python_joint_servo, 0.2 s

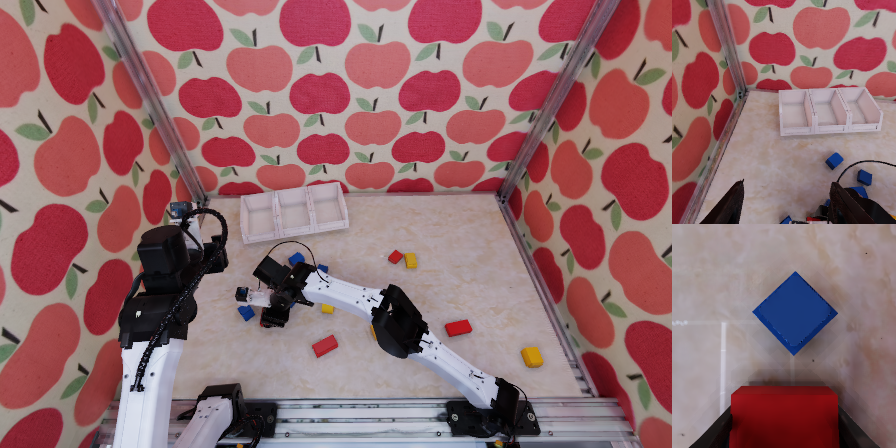R joints 61 154 140 -50 -14 -24, 261 254 20, -1 48 -87, 100 -3 -3, 63. L joints 5 50 67 -43 -2 -2, 285 332 345, 90 10 -44, 11 -99 1, 61. Camera -126 43 883, 64 2 -77, 0 -100 -2
right.servo_j([1.068, 2.693, 2.446, -0.869, -0.241, -0.411])
right.gripper.move(0.063)
left.servo_j([0.081, 0.865, 1.164, -0.746, -0.032, -0.032])
left.gripper.move(0.061)

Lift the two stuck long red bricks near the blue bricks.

right.servo_j([1.044, 2.355, 2.038, -0.760, -0.205, -0.339])
right.gripper.move(0.051)
left.gripper.move(0.060)
